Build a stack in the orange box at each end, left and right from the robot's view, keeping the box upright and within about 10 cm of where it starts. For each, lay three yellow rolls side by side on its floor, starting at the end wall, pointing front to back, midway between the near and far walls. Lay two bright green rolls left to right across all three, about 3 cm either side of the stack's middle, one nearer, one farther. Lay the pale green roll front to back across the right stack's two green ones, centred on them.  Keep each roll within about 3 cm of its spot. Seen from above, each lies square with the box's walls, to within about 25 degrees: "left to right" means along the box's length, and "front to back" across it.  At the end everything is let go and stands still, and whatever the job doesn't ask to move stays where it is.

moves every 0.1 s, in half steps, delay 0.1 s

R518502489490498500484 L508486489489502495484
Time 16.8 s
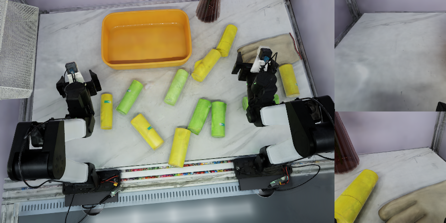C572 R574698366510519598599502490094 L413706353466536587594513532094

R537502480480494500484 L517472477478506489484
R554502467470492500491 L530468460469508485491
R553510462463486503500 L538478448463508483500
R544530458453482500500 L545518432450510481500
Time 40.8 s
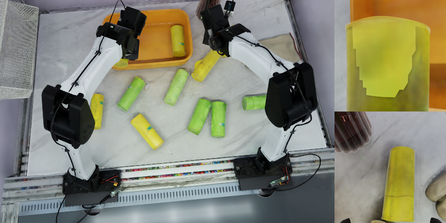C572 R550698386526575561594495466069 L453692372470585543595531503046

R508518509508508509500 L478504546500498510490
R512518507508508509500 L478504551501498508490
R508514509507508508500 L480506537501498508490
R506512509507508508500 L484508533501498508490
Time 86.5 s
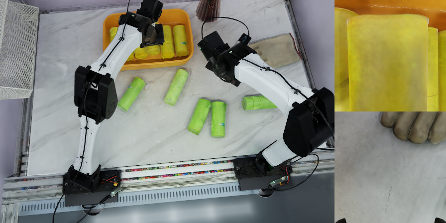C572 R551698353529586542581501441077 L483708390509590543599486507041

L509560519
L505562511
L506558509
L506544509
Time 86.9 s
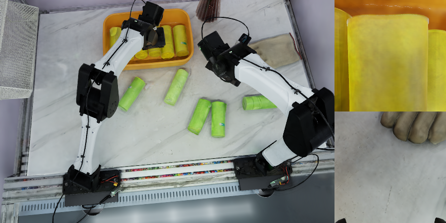C572 R551698353529586542581501441077 L484715392510589544599486506041

L506536509
L504526508
L504522505
L502520501
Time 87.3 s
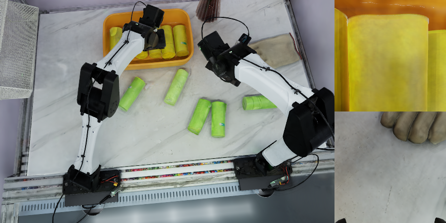C572 R551698353529586542581501441077 L484717393511588546599485506041

L502518501
L500518500497500500515
L501518498497500500515
L501518498497500500514
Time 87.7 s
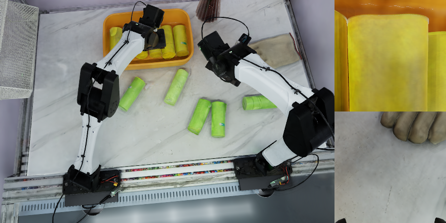C572 R551698353529586542581501441077 L484717393511588546599485506054

L501518498
L502520497
L502520497
R503500500 L501496496500500500500
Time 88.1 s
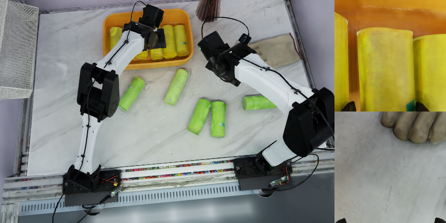C572 R551698353529586542581501441077 L484717393511588546599485506055

R506500502 L498470496504500498500
R510500503 L498438496511498495500
R510500503 L498408496515498493500
R507500500 L497400498515498493500
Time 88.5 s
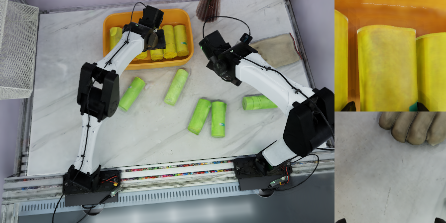C572 R552698353530586541580501440077 L484717392511588546599485506055

R507500500 L505378494519500494515
R509502502 L509370482519502494515
R508502499 L507392478515502496508
R510500500 L512404457510504500500
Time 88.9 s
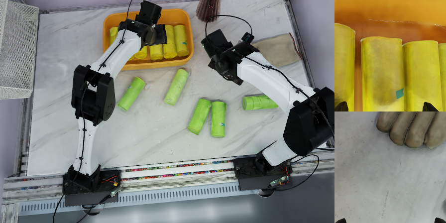C572 R554698354530586541580500440077 L484705392513584553598481505069

R510498500 L523418438505508504500
R509498502 L523436438500508503500
R510498503 L528438431500510503500
R510498503 L524442426502510504500
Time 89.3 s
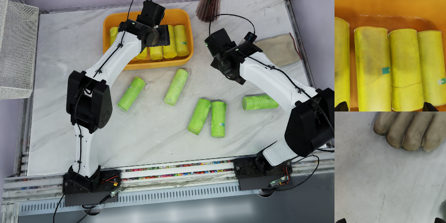C572 R556698354530586541580501440077 L488699385515584552598482500069

R509500502 L516450435502508504500
R509498502 L522452429502508504500
R510500503 L526452425505510504500
R509498502 L517458436503506502500
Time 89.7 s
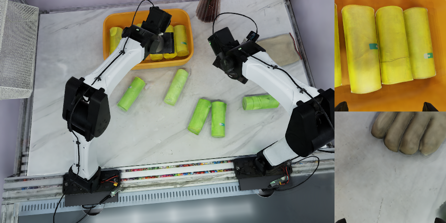C572 R558698355530586541580500440077 L492697374515586549599485495069

R509498502 L523458432503508502500
R509498502 L525456432506508502500
R506500502 L516462437503504502500
R510500503 L521462431504506501500
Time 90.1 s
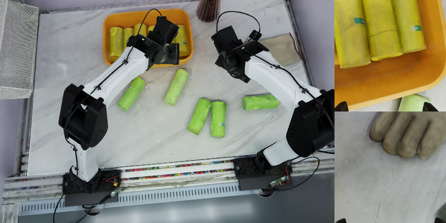C572 R560698356530586541580500440077 L497697364516587546599488488069

R510500503499498502500 L522462429504506501500
R509498502 L515464439
R497498498 L522462437504504501500
R486498495 L522464429504504501500
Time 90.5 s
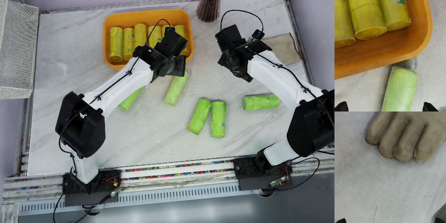C572 R562698356531586540579500439077 L502696354518587545598489483069

R486498495 L512468437
R482498494 L514468431503504502500
R477498491 L516468427503504502500
R479498492 L509470440
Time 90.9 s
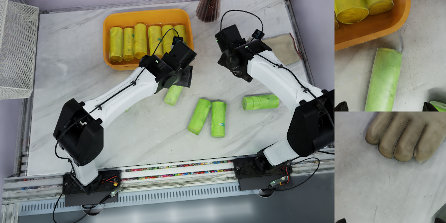C572 R561698356530586540580500440077 L506696344518588544597491478069

R479496492 L515470432503504502500
R480496493 L515470429503504502500
R482496494 L505472439
R479496495 L511474431502502501500
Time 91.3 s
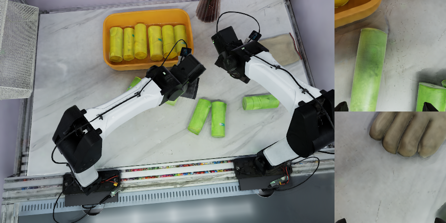C572 R558698355529587540580501440077 L511696334519589542596493472069

R479496495 L510476428502502504500
R480496497 L504478441
R482496497 L510484433502502504500
R482496497 L508488432502502504500
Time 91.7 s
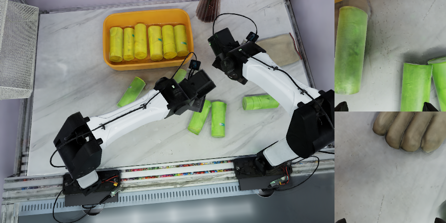C572 R556698354528587541580502440077 L516696324519589541595495468069

R484498498 L501488444
R482500497 L505492442503502502500
R484502498 L503496448503502502500
R484502498 L504498451
